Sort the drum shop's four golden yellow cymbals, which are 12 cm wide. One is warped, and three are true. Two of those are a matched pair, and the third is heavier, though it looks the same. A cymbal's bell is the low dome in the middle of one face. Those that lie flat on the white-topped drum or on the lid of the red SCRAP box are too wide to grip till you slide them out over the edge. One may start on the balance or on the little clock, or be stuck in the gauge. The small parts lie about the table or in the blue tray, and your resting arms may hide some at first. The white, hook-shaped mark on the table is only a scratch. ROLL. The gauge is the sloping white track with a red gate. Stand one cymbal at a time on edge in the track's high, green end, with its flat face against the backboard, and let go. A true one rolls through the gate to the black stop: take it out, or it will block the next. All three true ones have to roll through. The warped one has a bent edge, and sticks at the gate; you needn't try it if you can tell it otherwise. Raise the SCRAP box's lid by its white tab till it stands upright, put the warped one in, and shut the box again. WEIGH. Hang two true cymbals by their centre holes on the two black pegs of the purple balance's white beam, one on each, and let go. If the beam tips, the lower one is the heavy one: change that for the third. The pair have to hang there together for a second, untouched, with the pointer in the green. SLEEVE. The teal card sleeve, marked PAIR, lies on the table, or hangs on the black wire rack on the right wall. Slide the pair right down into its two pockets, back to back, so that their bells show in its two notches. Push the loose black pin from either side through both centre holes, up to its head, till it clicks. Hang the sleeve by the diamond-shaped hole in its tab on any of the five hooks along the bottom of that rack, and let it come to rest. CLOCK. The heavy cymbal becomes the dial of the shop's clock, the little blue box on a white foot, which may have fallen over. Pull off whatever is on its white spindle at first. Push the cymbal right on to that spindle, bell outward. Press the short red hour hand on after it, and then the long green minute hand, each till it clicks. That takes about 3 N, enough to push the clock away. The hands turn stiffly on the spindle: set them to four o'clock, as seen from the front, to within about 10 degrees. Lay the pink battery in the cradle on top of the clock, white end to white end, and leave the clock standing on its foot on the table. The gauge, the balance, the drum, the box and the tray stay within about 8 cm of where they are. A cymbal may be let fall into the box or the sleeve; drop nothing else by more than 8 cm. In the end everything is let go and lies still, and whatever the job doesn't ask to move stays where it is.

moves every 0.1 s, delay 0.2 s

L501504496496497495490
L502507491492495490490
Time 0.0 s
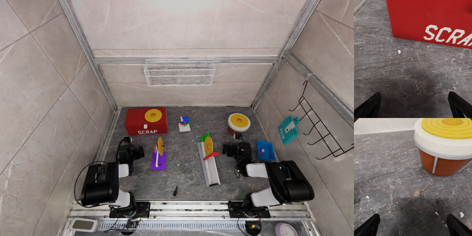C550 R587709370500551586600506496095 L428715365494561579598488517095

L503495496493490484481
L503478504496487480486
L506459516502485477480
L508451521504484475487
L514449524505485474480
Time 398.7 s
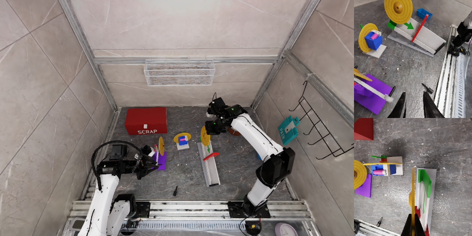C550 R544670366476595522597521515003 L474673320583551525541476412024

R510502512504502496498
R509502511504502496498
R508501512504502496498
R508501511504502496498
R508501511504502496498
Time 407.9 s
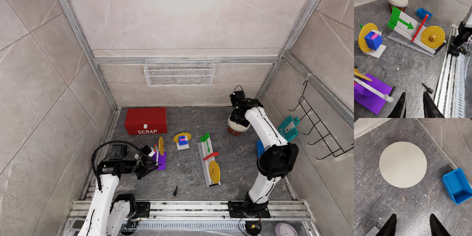C550 R596667384541585534577488437047 L474673320583551525541476412024

R541497503506521487507
R534499502504518489500
R539497501505520488500
R541495500506521486500
R534498499504517488500
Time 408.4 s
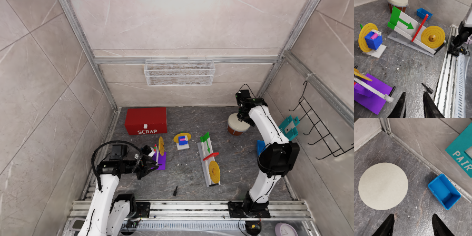C550 R609664385556578530561486422054 L474673320583551525541476412024

R537497497505519486506
R540494496506520485506
R533496498505517487500
R537494496506519486500
R539491495507520484500
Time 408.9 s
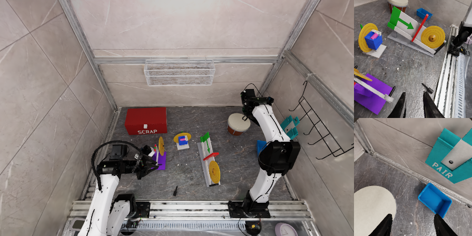C550 R622661384569569522542486410059 L474673320583551525541476412024

R531494496505516487500
R535492493505518485500
R537490491506519483500
R541487489507521481500
R540488487507520481500
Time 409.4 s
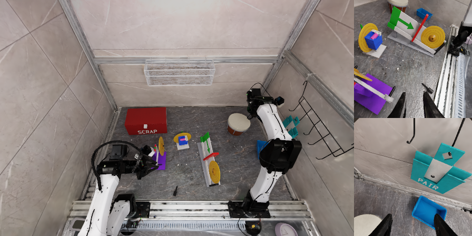C550 R634657382580558513523490403059 L474673320583551525541476412024

R532489490506517483500
R526491492505514485500
R521494495504512487500
R519496495503511488500
R517497497502509489500
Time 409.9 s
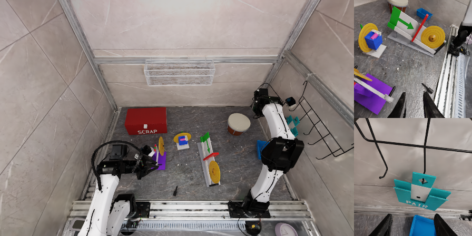C550 R646652377589545500503496400059 L474673320583551525541476412024

R514498497501508490500
R512499498501507491500
R511501499501506492500
R511502499500506493500
R512503499500506493500
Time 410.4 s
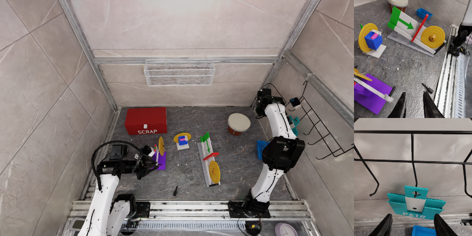C550 R651649375592539495495499400059 L474673320583551525541476412024

R510504500499505494500
R507504501499504494500
R505504502499503495500
R504504503499503495500
R503505503499503495500
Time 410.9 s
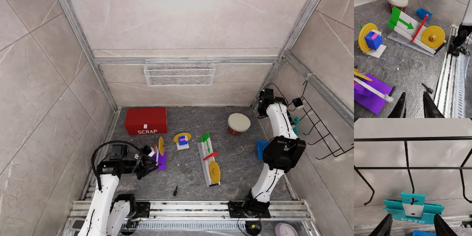C550 R653649374593537492492501400059 L474673320583551525541476412024

R503505502498503495500
R503504502499503496500
R502502501499502497500
hold
R500498498
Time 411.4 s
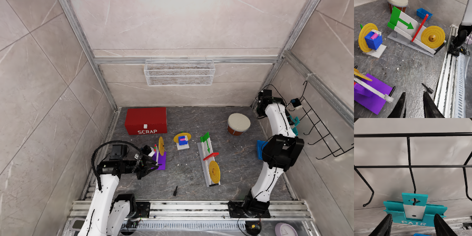C550 R654651375594534490489500401059 L474673320583551525541476412024

R499499499
hold
hold
hold
hold
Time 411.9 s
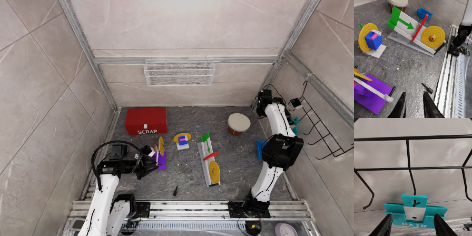C550 R655650375594532489488501401059 L474673320583551525541476412024

hold
R501501502500499501500
R502500504501498501500
R505501503
R508502502
R511504498
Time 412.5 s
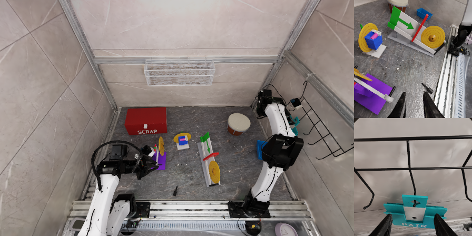C550 R655650375594532490489501401059 L474673320583551525541476412024

R512503496
R511501496
R510498497502497502500
R509497497503497502500
R509497498503497502500
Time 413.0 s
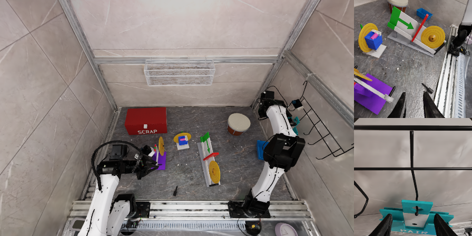C550 R659653375594531488488498401059 L474673320583551525541476412024

R509498498503498502500
R509499498503498502500
R506500497502498503500
R504500496502498503500
R501498497502498503500
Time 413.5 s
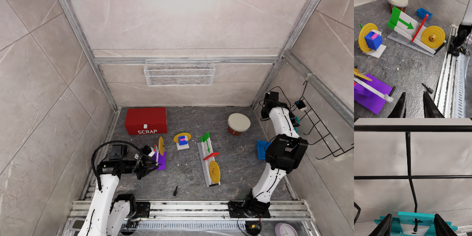C550 R663654374594531487488498401060 L474673320583551525541476412024

R500497498503497502500
R499497498503497502500
R499497498503497502500
R500495499503498502460
R500496499503498502460
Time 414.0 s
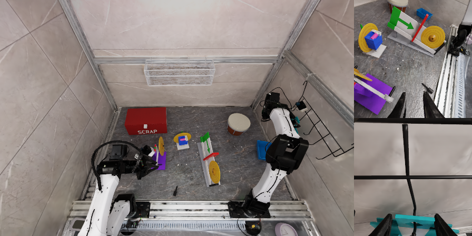C550 R664654373594531488488497401060 L474673320583551525541476412024

R500496499503498502460
R499499500501498502460
R499499500501499501460
hold
hold
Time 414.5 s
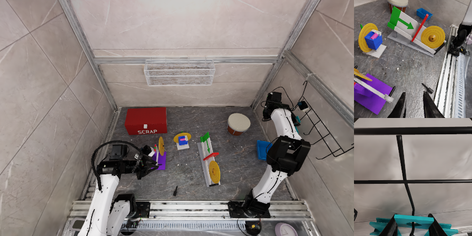C550 R663653373594534491490500400042 L474673320583551525541476412024

hold
R500500499
R500500499499501500490
R500499498
R500496498
R500494498
R499492499
R498490500
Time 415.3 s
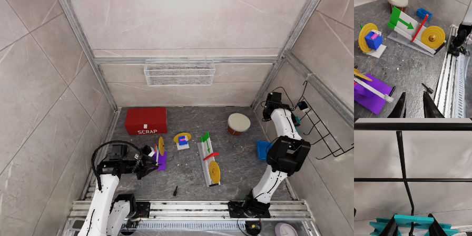C550 R663654372593534490490498400042 L474673320583551525541476412024

R496490501
R493491503
R492494503
R492495502
R492495502499501497490
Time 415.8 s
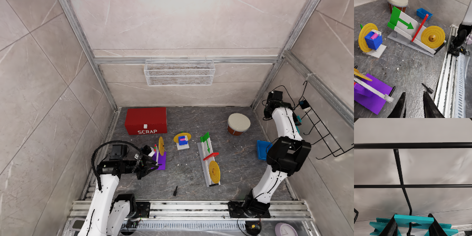C550 R663651372593536491490500400042 L474673320583551525541476412024

R492496502499502497490
R491497502499502497490
R490497502499502497490
R490498502498502497490
R491499502497502496490
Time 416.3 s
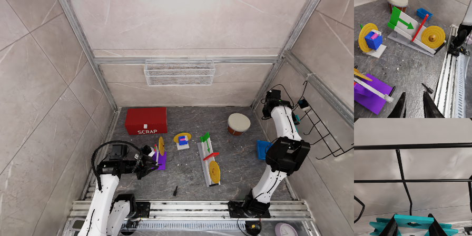C550 R659650372593537492491501400042 L474673320583551525541476412024

R491501504497501497490
R492504506497501497490
R494504507497500497490
R496504507497501497490
R497503506497501497490
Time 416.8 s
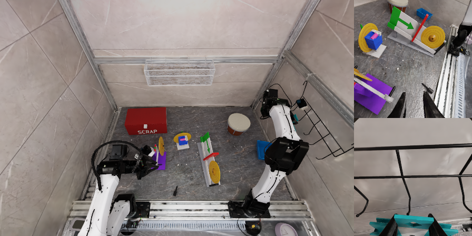C550 R657648372593536492490502400042 L474673320583551525541476412024

R498504505497501497490
R498504505497500497490
R498504505497500497490
R498504505497500497490
R498504505497500497490
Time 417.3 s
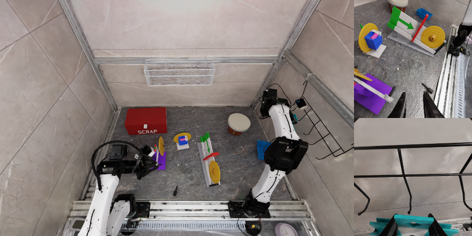C550 R656648372593536491490502401042 L474673320583551525541476412024

R499504504
R500502502
hold
hold
hold
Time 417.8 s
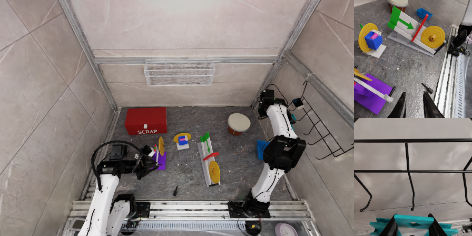C550 R656649374594533490490499401042 L474673320583551525541476412024

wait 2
R496502504503497503490
R493503509506494505490
R479506504508487508490
R466505497509481512490
R457498490511477513490 L500500501
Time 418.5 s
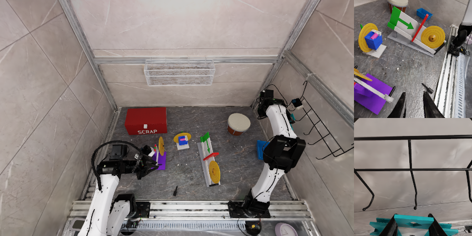C550 R655653375594535493493500400042 L474673320583551525541476412024

R455491491513476513490
R467494496511481510490
R467501498509480510490 L502495506502501500500
R465506497507477510490 L504491512503502500500
R470506498505481509490 L504491512503502500500
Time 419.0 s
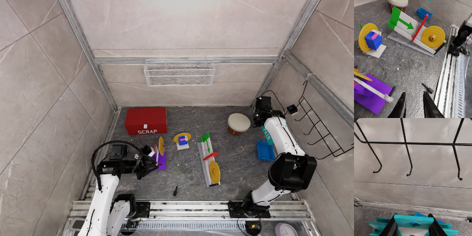C550 R640652369588544518516510402042 L474673320583551525541476412024

R470498499507481508490 L509483521504505500500
R471497500509481508490 L514477527505507500500
R468504496507480508490 L517473532506509500500
R468501496507479507490 L520476534506509500507
R469498498508480506490 L523479534505509500507
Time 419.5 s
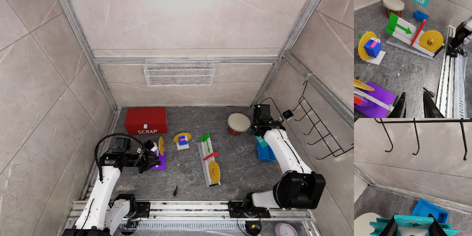C550 R629655364579549537535515407042 L479667327585550518533477409024

R468499499507479506490 L526478534506509499500
R475499501506483505490 L519483527505506499500
R474499501506483505490 L521486526505506499500
R473499500507482505490 L525487525505507499500
R468500497507480505490 L533487530505509499500
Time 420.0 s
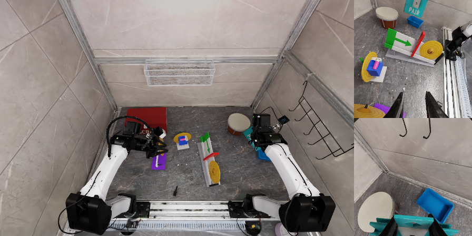C550 R620656361568550554550522416042 L487661338587549510523480405030

R474497499507483505490 L525490524504507499500
R474496500507483504490 L526492523504506499505
R473498500507482504490 L530493522504506499505
R468501498507480504490 L538493525504508498500
R474497499507483504490 L530496521504506499500
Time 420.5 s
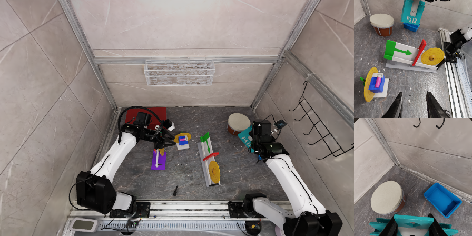C550 R613657358558549565561526426042 L497658346588548503512482402034

R474495500508482503490 L530499520503506499500
R472496500508482503490 L533499518504506499500
R468498497509479503490 L541499520504508498500
R473495500508482503490 L532501516503506499500
R473494499508482503490 L532503515503505498500
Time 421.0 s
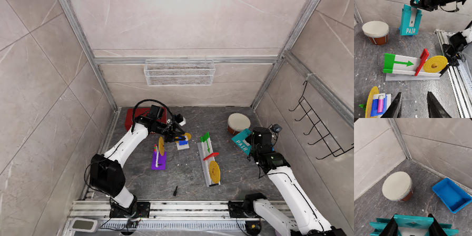C550 R605659355545546576573531438042 L510658353588547494502485401035

R471494500509482502490 L535504513503505498500
R466497497509479502490 L544505513504507498500
R473495498508483502490 L535505511503506498500
R475493498508484502490 L535507510503505498500
R475494498509484502490 L536508508503505498500
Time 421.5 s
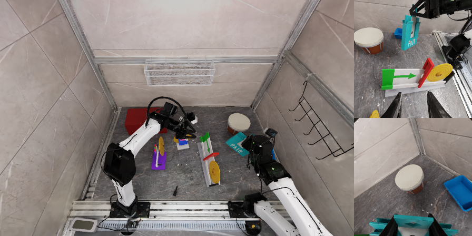C550 R597660352531542585582534453042 L525660357588545486492487401035

R473498495509483502490 L544508509503506498500
R477498497507486502490 L536508506503505498500
R481493499507488502490 L535511504502505498500
R485491501506491502490 L535512503502505498500
R486495501505491502490 L542513503503506498500
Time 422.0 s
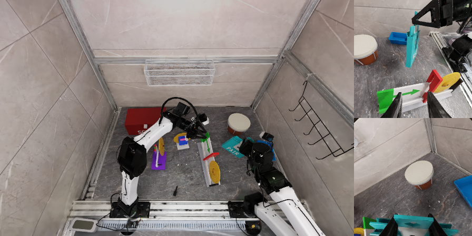C550 R592661349520536591587537467042 L539665358587544479482488402035

R487495500505492502490 L536512501502505498500
R489494501505493502490 L531513499502504499500
R489492502504493502490 L526511499502503499500
R490492502504494502490 L526509501502503498500
R490492502504494502490 L524510499502503499500
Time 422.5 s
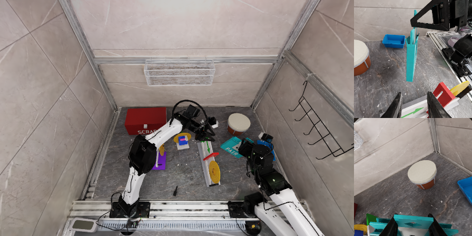C550 R591662348518536592587537469042 L552669357586543473475490404035

R490492502504494502490 L521511500
R492493502504495502490 L517509500501502499500
R494495502503496502490 L514507502
R496498501502497501490 L513507502
L513507501501501500500
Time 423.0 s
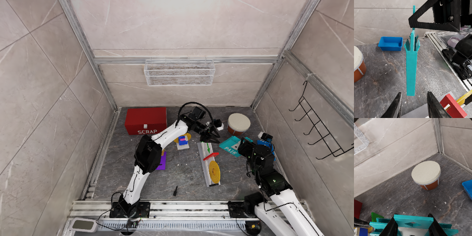C550 R588660349513533594588540474042 L558672355585543470471491405035

L514507500
L514508500501502500500
R502500500 L510509500
L507508501
L504507501
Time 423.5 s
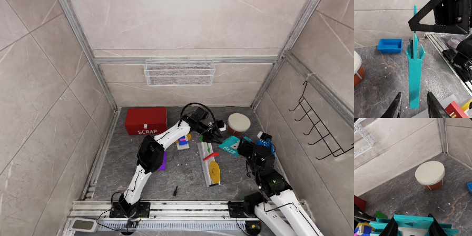C550 R587660349511532594589540476042 L561673355585542469469492405035

L504506501
L504506501
L504506501
L503506500
L502505500
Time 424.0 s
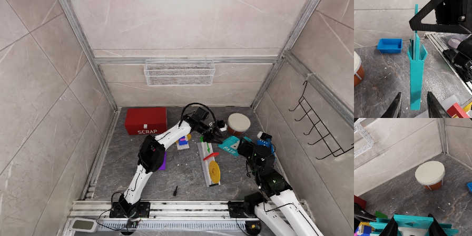C550 R587660349511532594589540476042 L562673355585542469469491405035

L501502500
hold
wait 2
L503497503502498498500
L506495505504497497500
L508496502504497496500
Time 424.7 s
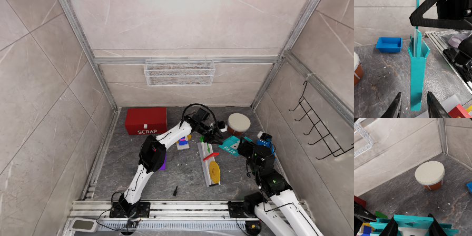C550 R588660349511532594588540476042 L562675355585543469469491405035

L509499497503497497500
L509501494501498498500
L509496494
L508493495502498498500
L506495497
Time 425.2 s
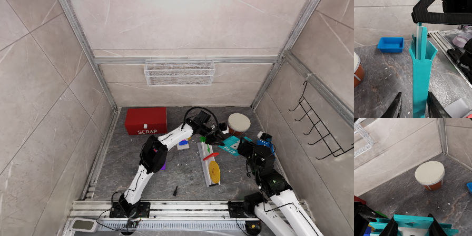C550 R588660349511532594588540476041 L566677354586542471471494405035

L505498497
L505498497500499499500
L504499497
L503500497
L502501498
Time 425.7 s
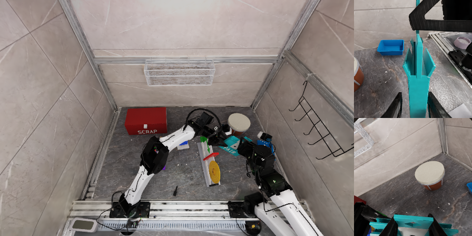C550 R588660349511532594588540476041 L569677353586542472471495404035

hold
hold
L499502500
L499502500
L499501499499500500464
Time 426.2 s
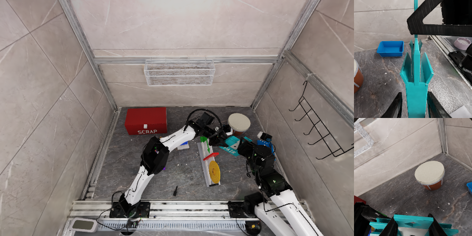C550 R588660349511532594588540476041 L570677352587542472472496404035

L500499500500500500464
L500498500500500500484
L500498501500500500484
L500498501500500500484
L500498500
L500498501
L500498501
L500498501
L500498501
L500498501
hold
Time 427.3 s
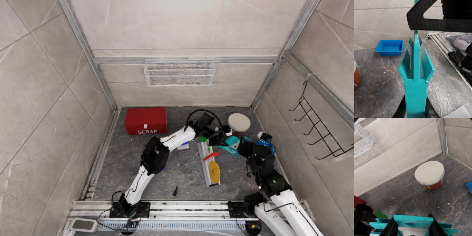C550 R588660349511532594588540476041 L569678352586542472472495404017

hold
hold
hold
hold
R500501500499501500522
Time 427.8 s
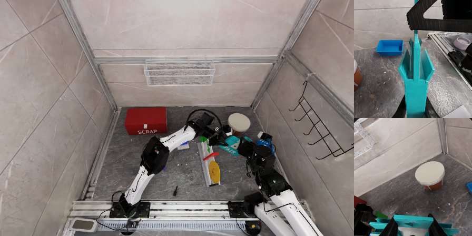C550 R588660349511532594588540476041 L569677352586542472472495404017

R500501500499501500522
R501501500499501500520
hold
R502501498499501500500
R502503496498502500500
R503502490498502500500
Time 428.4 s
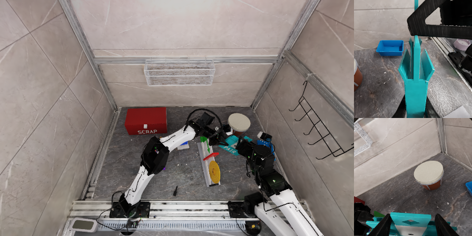C550 R588660349512533594588539475062 L570677352586542472472494404017

R504501484498503500500
R502498479
R502494478499503500500
R499492478500501501500
R496492479500499502500 L499501499
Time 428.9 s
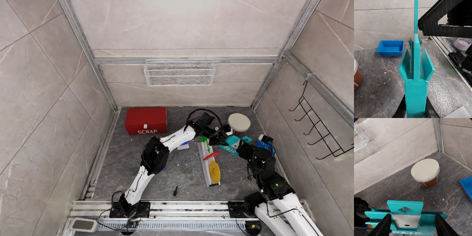C550 R588660343513535593589537473062 L570677352586542472472495404017

R488500483496494502492 L499501499
R480508487492490502492 L499501499
R473517489487487501489 L500501498
R467524489483484500493 L499502498
R464528487481482499490 L499502499
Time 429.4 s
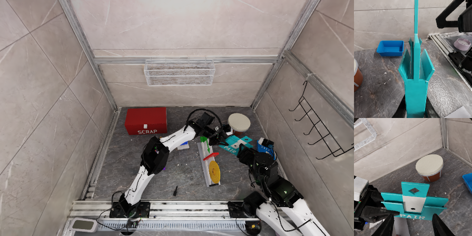C550 R583660337504539592591537480052 L570677352587542472472495404017

R463529484480481499493
R465528479479482499490
R466527477479482499493
R468526473478483499492 L499500498
R471527470478483498495 L498501497500501501490
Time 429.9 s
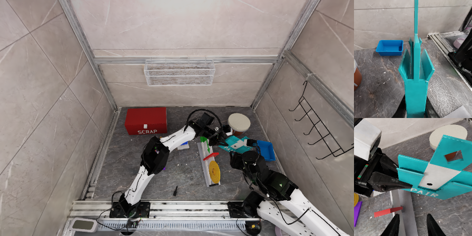C550 R569670332487561578596529494036 L570677352586542472472494404017

R474525466477484498500 L491493498499503501490
R476525464477484497500 L485483499500504500490
R481520467480487497500 L477471500501505498490
R485516470483489497500 L471461505504505495490
R488512473485491497500 L466452507505504493490
